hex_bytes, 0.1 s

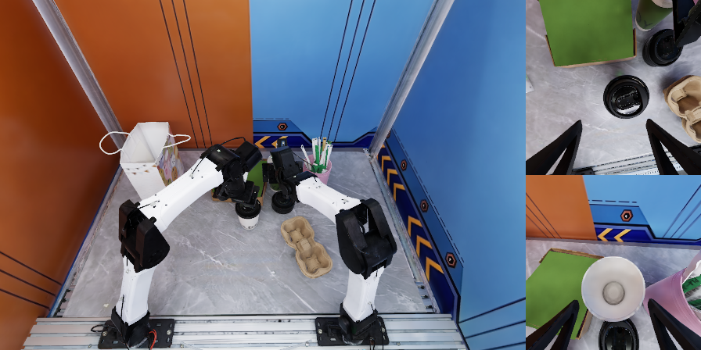R 66 695 631, -6 58 81, 100 -1 9, 92. L -76 683 484, 4 97 23, 97 2 -23, 85. Camera 858, 0 76 65, 100 0 0

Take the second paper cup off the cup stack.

82280283480080080003C8068077FC7FE8098031B5
